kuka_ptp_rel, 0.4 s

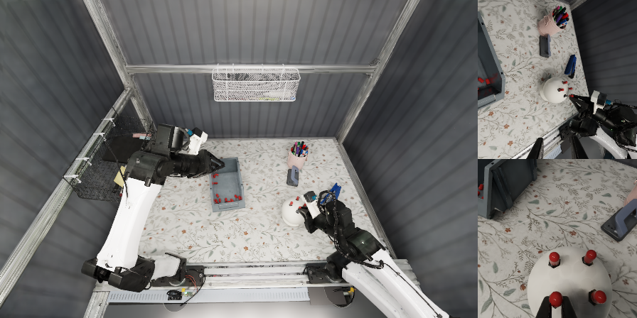R joints 27 26 25 -34 -2 -4, 198 -191 150, 70 42 -57, 53 -85 3, 9. L joints -18 75 103 -73 35 -29, 249 126 386, 37 -72 -59, -22 -68 70, 26. Camera -139 62 887, 64 0 -77, -2 -100 -1

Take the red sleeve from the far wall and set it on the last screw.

R: PTP_REL {A1 0.45, A2 -0.42, A3 -2.20, A4 1.77, A5 0.38, A6 0.25}
R: GRIP(4.2)
L: PTP_REL {A1 0.00, A2 0.05, A3 0.00, A4 0.00, A5 0.00, A6 -0.02}
L: GRIP(25.5)
